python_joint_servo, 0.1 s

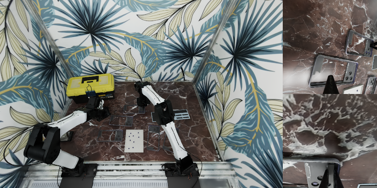R joints 26 150 138 -80 1 22, 441 -84 18, -3 -2 -100, 7 -100 2, 8. L joints -15 88 50 -19 15 -38, 343 167 77, 42 -39 -82, 20 -84 50, 0. Camera -110 -61 878, 62 -1 -78, -1 -100 0
right.servo_j([0.454, 2.610, 2.411, -1.397, 0.022, 0.390])
right.gripper.move(0.008)
left.servo_j([-0.263, 1.534, 0.866, -0.334, 0.261, -0.661])
left.gripper.move(0.000)

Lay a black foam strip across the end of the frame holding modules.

right.servo_j([0.456, 2.598, 2.404, -1.382, 0.026, 0.400])
right.gripper.move(0.005)
